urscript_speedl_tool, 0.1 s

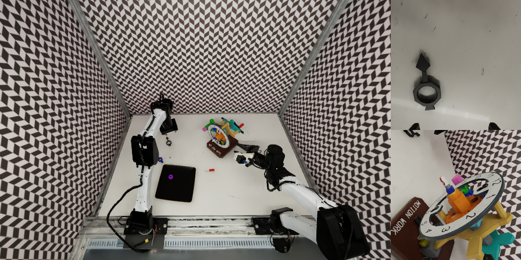R 203 694 435, -70 24 68, 23 -82 52, 37. L -169 788 618, 5 99 16, 94 -10 31, 52. Camera 881, -1 78 63, 100 2 0

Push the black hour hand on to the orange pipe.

speedl(in_tool([0.000, 0.000, 0.000, 0.00, 0.00, 0.00]), a=5) # right
rq_move(153) # right
speedl(in_tool([-0.005, -0.026, 0.026, 0.08, -0.07, -0.05]), a=5) # left
rq_move(108) # left
